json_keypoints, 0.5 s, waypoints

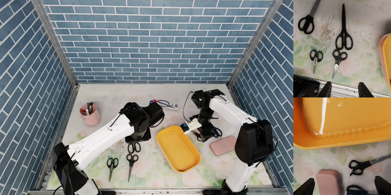R 280 -216 115, -21 1 -98, 94 27 -20, 84. L 212 107 212, 23 9 -97, 18 -98 -5, 37. Camera -118 78 887, 64 -2 -77, -1 -100 2
{"right": {"points": [305.4, -217.1, 232.4, 231.2, -230.5, 125.6, 329.0, -202.2, 104.7]}, "left": {"points": [184.7, 97.1, 328.1, 217.0, 79.1, 210.4, 206.8, 135.6, 213.0]}}

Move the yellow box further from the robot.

{"right": {"points": [337.7, -309.8, 213.8, 264.3, -309.7, 105.5, 366.7, -316.0, 86.4]}, "left": {"points": [196.4, 14.2, 269.5, 215.1, -9.9, 150.2, 196.1, 42.0, 149.5]}}
